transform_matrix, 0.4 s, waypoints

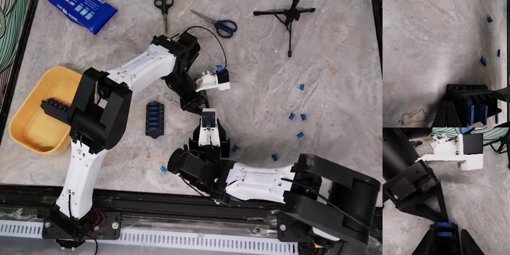R 262 -30 58, 91 -4 -41, -2 -100 5, 32. L 307 -23 19, -43 -56 -71, -82 -9 57, 0. Camera -2 -5 845, 31 3 -95, 1 -100 -3
right matrix: 0.409 -0.023 0.912 0.262 0.032 -0.999 -0.040 -0.030 0.912 0.046 -0.408 0.058; gripper: 0.032
left matrix: 0.381 -0.819 -0.430 0.307 -0.826 -0.093 -0.556 -0.023 0.415 0.567 -0.712 0.019; gripper: 0.000

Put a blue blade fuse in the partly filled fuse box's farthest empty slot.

right matrix: 0.539 -0.041 0.841 0.254 -0.009 -0.999 -0.042 -0.066 0.842 0.015 -0.539 0.100; gripper: 0.033
left matrix: 0.370 -0.827 -0.423 0.308 -0.852 -0.121 -0.509 -0.014 0.370 0.549 -0.750 -0.002
